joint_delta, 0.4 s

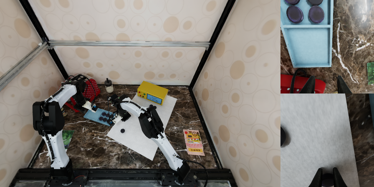R joints 44 145 126 -68 3 -91, 368 33 20, 8 0 -100, 72 69 6, 20. L joints 1 119 100 -72 0 109, 393 304 95, -2 0 -100, -95 32 2, 36. Camera -115 -70 845, 67 -2 -74, -1 -100 2

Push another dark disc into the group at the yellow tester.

R427498492517502465499 L500500500500500500501
